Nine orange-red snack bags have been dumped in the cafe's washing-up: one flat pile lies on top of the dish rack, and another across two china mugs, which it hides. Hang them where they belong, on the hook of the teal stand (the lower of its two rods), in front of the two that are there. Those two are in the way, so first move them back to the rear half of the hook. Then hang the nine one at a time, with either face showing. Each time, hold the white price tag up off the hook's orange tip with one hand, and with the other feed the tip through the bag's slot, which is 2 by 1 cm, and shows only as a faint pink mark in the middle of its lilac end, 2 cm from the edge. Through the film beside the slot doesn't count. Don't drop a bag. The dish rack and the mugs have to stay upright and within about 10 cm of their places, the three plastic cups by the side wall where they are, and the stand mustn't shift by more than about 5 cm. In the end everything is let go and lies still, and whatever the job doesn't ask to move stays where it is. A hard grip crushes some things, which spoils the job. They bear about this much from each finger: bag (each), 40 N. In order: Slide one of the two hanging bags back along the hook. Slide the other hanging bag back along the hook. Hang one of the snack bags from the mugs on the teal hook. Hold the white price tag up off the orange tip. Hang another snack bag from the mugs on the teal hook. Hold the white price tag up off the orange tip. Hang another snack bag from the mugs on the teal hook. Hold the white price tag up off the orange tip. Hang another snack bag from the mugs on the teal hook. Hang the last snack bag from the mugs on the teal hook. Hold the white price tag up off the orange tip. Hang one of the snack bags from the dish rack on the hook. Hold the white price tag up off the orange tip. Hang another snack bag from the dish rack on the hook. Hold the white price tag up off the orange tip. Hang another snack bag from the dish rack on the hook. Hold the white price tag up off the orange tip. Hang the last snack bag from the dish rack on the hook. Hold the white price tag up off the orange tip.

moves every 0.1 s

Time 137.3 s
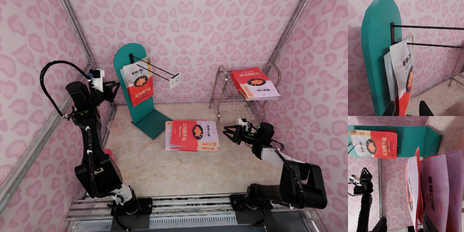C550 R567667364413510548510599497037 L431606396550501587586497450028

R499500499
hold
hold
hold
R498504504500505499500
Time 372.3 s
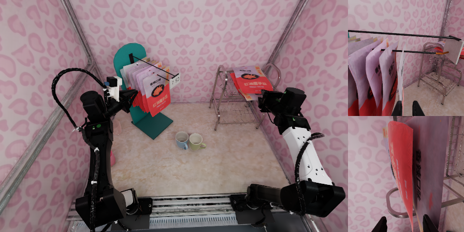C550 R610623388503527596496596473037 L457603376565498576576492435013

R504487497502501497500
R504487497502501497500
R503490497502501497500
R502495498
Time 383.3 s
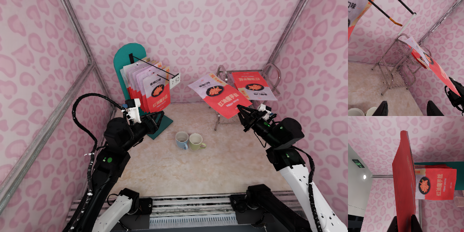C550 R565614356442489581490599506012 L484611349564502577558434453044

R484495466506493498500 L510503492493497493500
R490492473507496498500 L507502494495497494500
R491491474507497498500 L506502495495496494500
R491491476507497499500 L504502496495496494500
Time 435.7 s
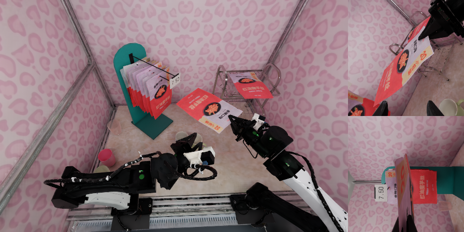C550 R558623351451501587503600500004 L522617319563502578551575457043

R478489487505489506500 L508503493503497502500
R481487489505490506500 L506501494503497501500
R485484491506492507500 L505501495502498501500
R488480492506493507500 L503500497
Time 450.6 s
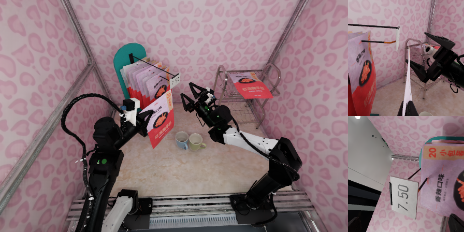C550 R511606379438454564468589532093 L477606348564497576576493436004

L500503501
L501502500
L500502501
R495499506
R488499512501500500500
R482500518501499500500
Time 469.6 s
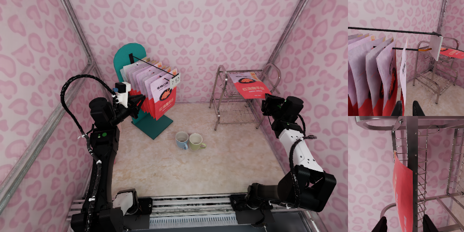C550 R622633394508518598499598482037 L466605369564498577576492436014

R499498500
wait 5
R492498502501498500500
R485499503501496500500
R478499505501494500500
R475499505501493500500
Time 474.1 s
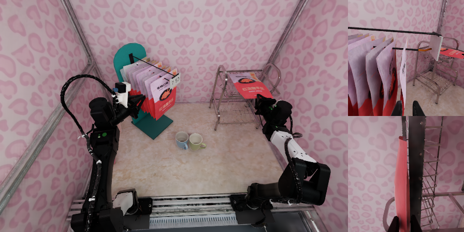C550 R615635399501503600499600497011 L466605369564498577576492436014

R500498500
R500498500
R500498500
R500487498506500499495 L505502495497500497500
R500477497513500499504 L510503490494500493500
R500467495519500499500 L515505485491500490500
R501456493524501499500 L517508483489500489500
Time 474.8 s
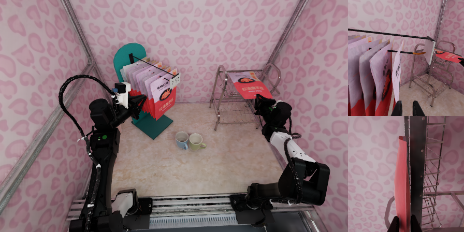C550 R614634399499498600499600502011 L469603365564496576575487436014

R503443488525501499500 L516514486487500488500
R505436483523501499500 L513519491485499488500
R506444483519502499500 L509520496486498491500
R503443477515501499500 L508519497487498491500
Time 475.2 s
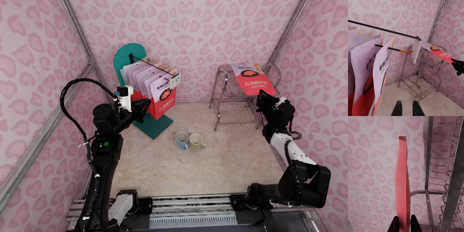C550 R613624396497485599498599515011 L473603360565496576573473437014

R503440473512501499500 L508517496488498492500
R502440471509500499500 L509517495489499492500
R491448470508497499500 L510516494489499492500
R481463471505494500500 L510516494489498492500
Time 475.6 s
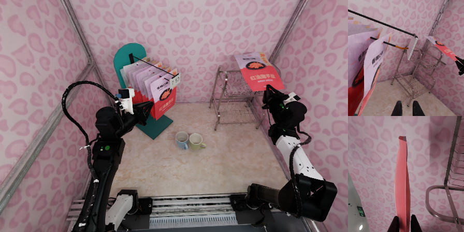C550 R611609387494476597499597524011 L476604357564497576570463439014

R474479474502492501500 L510517494488498492500
R470489478499491502500 L509516494489498492500
R467495479498489502500 L508517495489498492500
R467500480497489502500 L509517496489498493500
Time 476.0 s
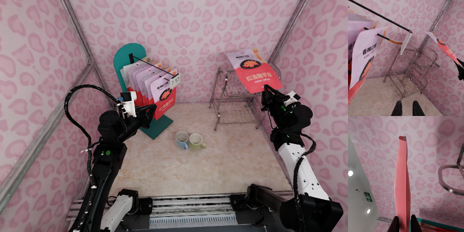C550 R599602377481473594497596527011 L479605354564497577567453442014

R478504487497493502500 L506516498491498495500
R479508488496493502500 L506516498491498495500
R477510487495493502500 L507516497490498494500
R472511483495491502500 L510516495490499493500
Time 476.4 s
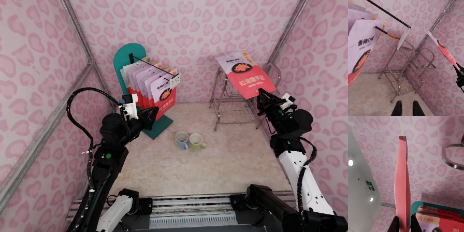C550 R589602370470474592494597526011 L481606351564498577564445446014

R479508488496494502500 L507515497492499495500
R481508487496494501500 L506515498491498495530
R480511486495494501500 L507516497491498495530
R475516483493492500500 L510516495490499494516
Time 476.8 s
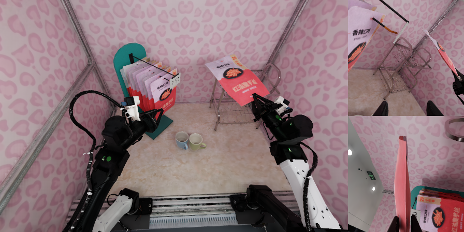C550 R579603362460475588492597524011 L484607349564499577560438449043

R482515489494494500500 L507515497492498496500
R483516488494494499500 L506514498492498495500
R482519488494495499500 L507515498492498495500
R476523483493492498500 L510516495491498494500
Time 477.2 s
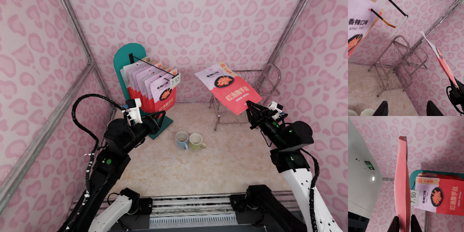C550 R571606353448478583489598519011 L486608347564499577556432453043

R483518489494495498500 L508515497492498496500
R485517490494497497500 L507514497492498496500
R483519489494496496500 L506515498492497495500
R478523486493495496500 L508515495491498495500
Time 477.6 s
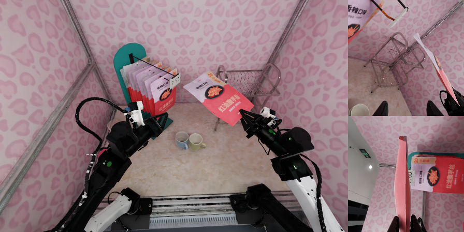C550 R562609344437482576489598515011 L489609344564500577552426457043

R485521491494498496500 L507514497493498496500
R489518495494500497500 L503513501495497498500
R493516500495502497500 L501512503496497500500
R492516502495502497500 L502512503497498501500
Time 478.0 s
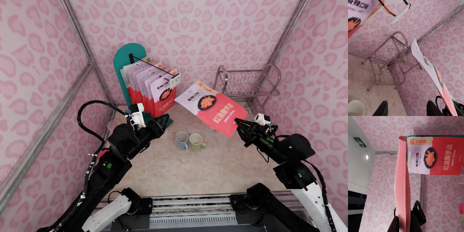C550 R556612336430485570489599511011 L489610343562501578550423460043

R493516503495503496500 L502512502
R495513504496504497500 L503511502
R497510505498504497500 L503509502
R499508507499505498500 L502505501
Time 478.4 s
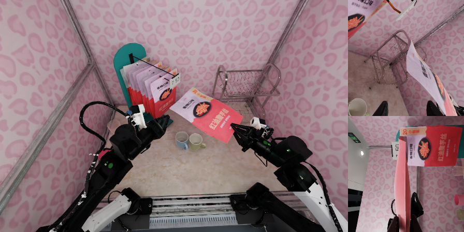C550 R553615333426488567491599507011 L489612344562502579551423462043

R499506508499505498500 L501502500
R498505507499504498500
R499504507499504498500
R500503507500505498500
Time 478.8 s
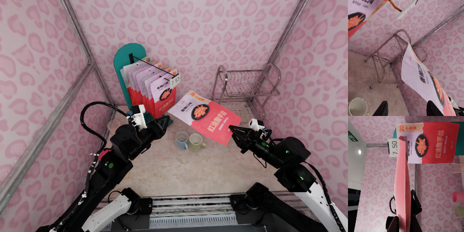C550 R551617331425490566492600506011 L490612344562503579551423463043

R500502507500505499500
R501502509500505499500
R502501510500505499500
R503501512500506499500
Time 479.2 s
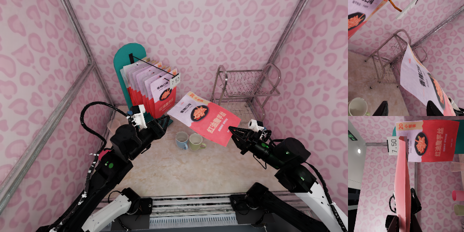C550 R551617330425490565492600506011 L490612344562503579551423463043

R503501511500506499500
R503501511501506499500
R503501511501505499500
R501500510501504499500
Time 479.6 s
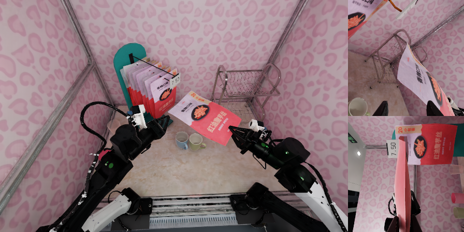C550 R551618332426491567493600505011 L490612344562503579551423463043

R500499507
R500498505
R501496502
R501494499
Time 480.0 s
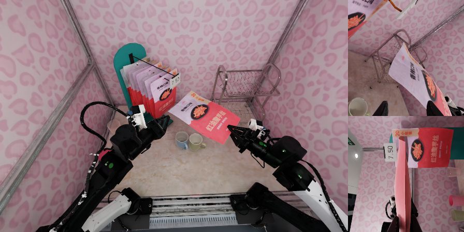C550 R551618333428493569495600505011 L490612344562503579551423463043

R501495499
R501496499
R500498499
R500499498
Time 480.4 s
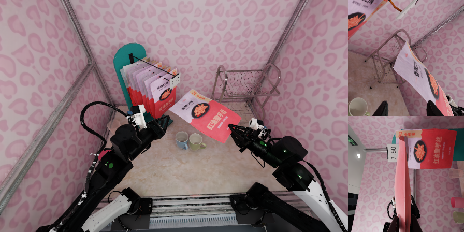C550 R551617334428491569494600507011 L490612344562503579551423463043

hold
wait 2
L505499503495501493500
L510498506490503487500
L513496507485503481500
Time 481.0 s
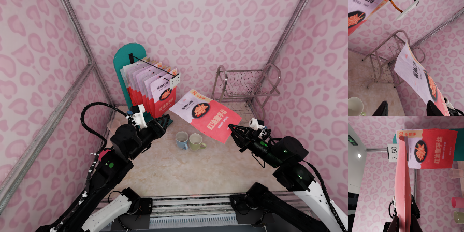C550 R552617333428490569493600507011 L490612345562503578547419466043

L516496508482504479500
L517494508482504477500
L517488508483504476500
L519484511485504476500
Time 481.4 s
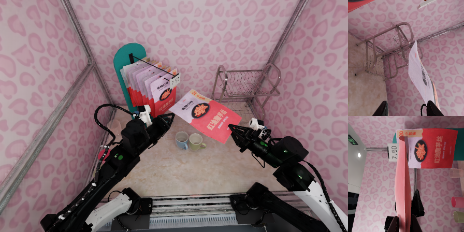C550 R551617333428490569493600507011 L496617350564508576532407483043

L521481513487503477500
L522479516489502479500
R497501498 L522480516492502481500
R495502496499497500500 L519481514494502484500
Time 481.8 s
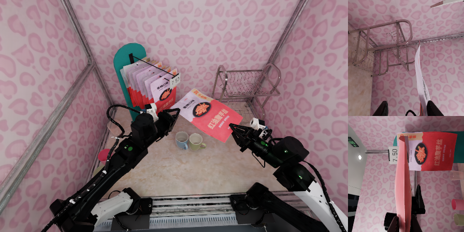C550 R553617334430490570493600507011 L502618355566508575519402494043

R497502498 L511481508497501487500
L508479505498501489500
R500502502 L508479505499501490500
R501502502 L508480506499501491500
